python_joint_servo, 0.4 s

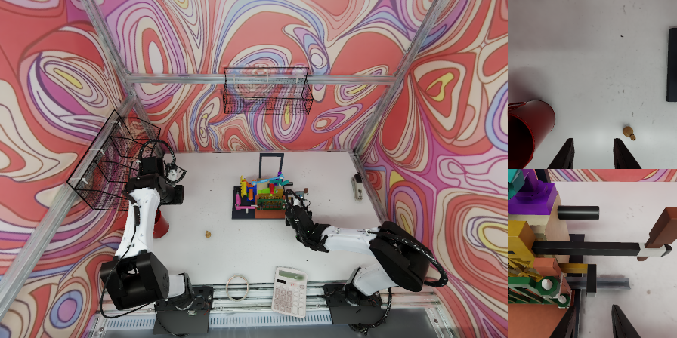R joints 46 87 32 16 39 26, 322 -128 91, 87 -1 -50, -1 -100 1, 30. L joints 12 79 74 -62 7 11, 309 347 200, 40 -5 -91, -1 -100 5, 33. Camera -123 65 890, 64 -2 -77, -2 -100 1
right.servo_j([0.800, 1.516, 0.556, 0.284, 0.677, 0.462])
right.gripper.move(0.030)
left.servo_j([0.217, 1.377, 1.291, -1.075, 0.122, 0.193])
left.gripper.move(0.033)

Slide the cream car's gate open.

right.servo_j([0.801, 1.519, 0.559, 0.294, 0.680, 0.468])
